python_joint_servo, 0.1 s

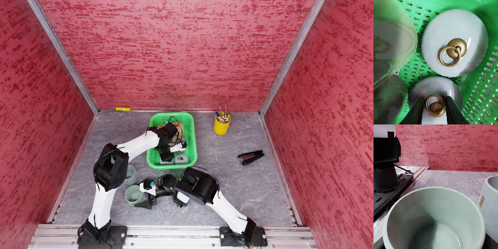R joints 59 140 54 81 -40 -1, 160 181 44, -18 98 -7, 98 18 -1, 81. L joints -33 126 99 -56 6 36, 367 43 46, 5 -15 -99, -94 -35 1, 27. Camera -96 -51 923, 62 0 -78, 1 -100 1
right.servo_j([1.030, 2.441, 0.945, 1.420, -0.705, -0.023])
right.gripper.move(0.081)
left.servo_j([-0.580, 2.195, 1.728, -0.978, 0.098, 0.622])
left.gripper.move(0.027)

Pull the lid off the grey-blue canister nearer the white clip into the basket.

right.servo_j([1.029, 2.452, 0.954, 1.432, -0.714, -0.018])
right.gripper.move(0.089)
left.servo_j([-0.580, 2.194, 1.731, -0.982, 0.098, 0.622])
left.gripper.move(0.038)
